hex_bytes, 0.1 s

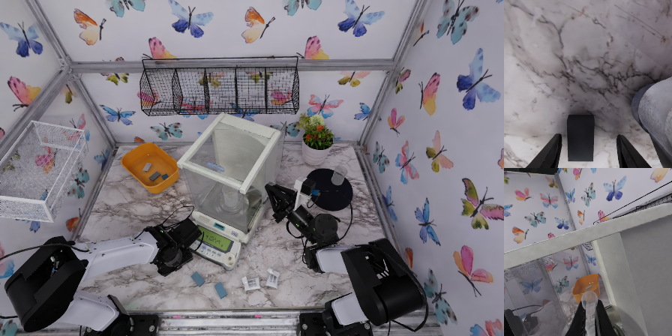R 50 620 435, -69 -29 66, 59 31 75, 11. L -250 866 312, -11 97 21, 83 -2 55, 54. Camera 885, 0 77 63, 100 0 0

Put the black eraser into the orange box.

8008068057FA7FC7F8F2A8018017FC8008008006C3
